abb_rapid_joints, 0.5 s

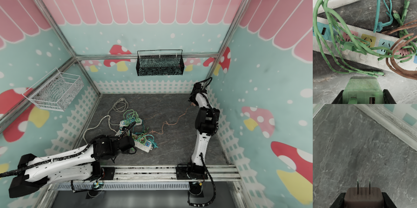R joints -10 131 115 -45 15 37, 542 -448 92, 40 -34 -85, -76 -64 -11, 40. L joints -67 67 51 -60 -22 -53, 150 125 123, 45 -5 -89, -16 -99 -3, 40. Camera -58 -76 795, 63 0 -77, -1 -100 0
T_ROB_R: MoveAbsJ [-10.3,131.3,114.7,-44.9,14.6,36.9], vmax, fine, tool0;
T_ROB_R: g_MoveTo 40.3;
T_ROB_L: MoveAbsJ [-67.1,67.1,51.1,-59.5,-22.2,-53.5], vmax, fine, tool0;
T_ROB_L: g_MoveTo 40.2;

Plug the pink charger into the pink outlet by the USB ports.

T_ROB_R: MoveAbsJ [-10.3,131.3,114.7,-45.0,14.6,36.9], vmax, fine, tool0;
T_ROB_R: g_MoveTo 0.0;
T_ROB_L: MoveAbsJ [-62.6,65.2,46.9,-52.9,-16.8,-40.7], vmax, fine, tool0;
T_ROB_L: g_MoveTo 0.0;
